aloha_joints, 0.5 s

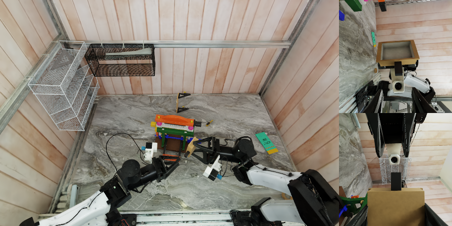R joints 27 76 22 62 -54 -83, 225 -39 230, 15 98 9, 1 -9 100, 71. L joints -50 44 19 21 16 -85, 168 36 233, 41 -91 -6, -3 -8 100, 41. Camera -123 71 887, 63 -2 -78, -2 -100 0
[-0.871, 0.769, 0.336, 0.364, 0.278, -1.488, 0.44, 0.473, 1.325, 0.382, 1.088, -0.942, -1.441, 0.76]

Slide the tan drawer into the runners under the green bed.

[-0.871, 0.769, 0.337, 0.364, 0.278, -1.488, 0.44, 0.487, 1.347, 0.370, 1.144, -0.963, -1.478, 0.46]
